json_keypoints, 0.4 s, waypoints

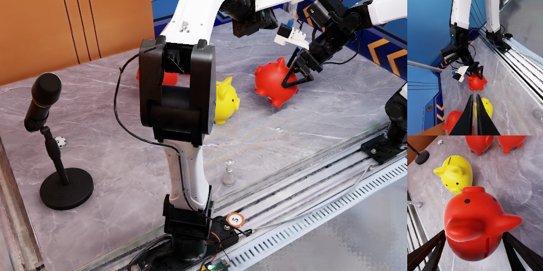R 262 -146 103, 32 61 -73, 70 -67 -25, 94. L 184 -2 326, 0 -80 -60, -75 40 -52, 7. Camera -416 520 712, 64 -39 -66, -52 -86 0
{"right": {"points": [223.1, -218.8, 190.0, 221.7, -107.7, 117.2, 301.4, -184.0, 88.5]}, "left": {"points": [183.7, 93.9, 398.7, 173.7, 3.6, 319.1, 193.9, -7.0, 333.2]}}

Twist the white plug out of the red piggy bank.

{"right": {"points": [210.6, -223.5, 199.6, 234.0, -105.1, 165.4, 280.9, -147.6, 128.8]}, "left": {"points": [183.2, 94.4, 399.0, 171.8, 4.2, 319.4, 193.2, -7.1, 334.2]}}
